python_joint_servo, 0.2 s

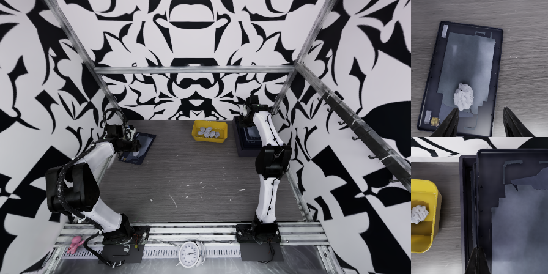R joints 1 129 130 -61 3 0, 550 -309 166, 47 -4 -88, -2 -100 4, 2. L joints 10 99 70 -26 8 11, 437 361 101, 55 -4 -84, -6 -100 0, 54. Camera -49 -55 801, 62 -1 -78, -1 -100 1
right.servo_j([0.012, 2.253, 2.264, -1.069, 0.046, 0.003])
right.gripper.move(0.002)
left.servo_j([0.172, 1.733, 1.218, -0.457, 0.138, 0.199])
left.gripper.move(0.054)

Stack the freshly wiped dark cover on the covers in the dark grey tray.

right.servo_j([0.008, 2.280, 2.271, -1.039, 0.002, -0.007])
right.gripper.move(0.000)
left.gripper.move(0.055)
